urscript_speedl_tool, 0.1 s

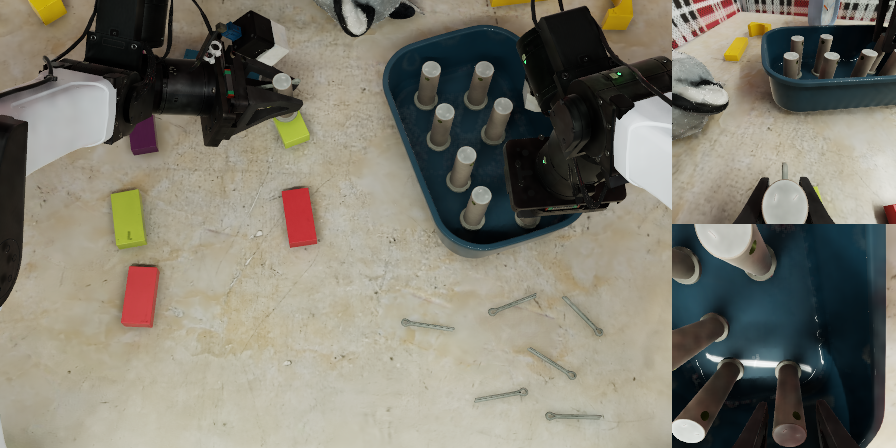R 201 791 333, -2 99 12, 100 0 9, 32. L -55 800 454, 89 42 16, 18 0 -98, 20. Camera 853, 0 93 36, 100 0 0

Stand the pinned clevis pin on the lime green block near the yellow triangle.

speedl(in_tool([0.000, 0.000, 0.000, 0.00, 0.00, 0.00]), a=5) # right
rq_move(161) # right
speedl(in_tool([0.000, 0.000, 0.000, 0.00, 0.00, 0.00]), a=5) # left
rq_move(255) # left
